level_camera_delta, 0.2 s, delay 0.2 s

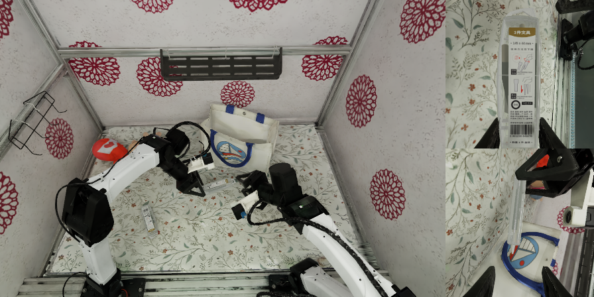R 60 666 390, -65 52 56, -34 -85 40, 52. L -82 718 402, 62 75 -23, 18 -43 -89, 38. Camera 892, -1 77 63, 100 1 0

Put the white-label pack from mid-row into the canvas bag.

R500500500500500500499 L512490499500508488462
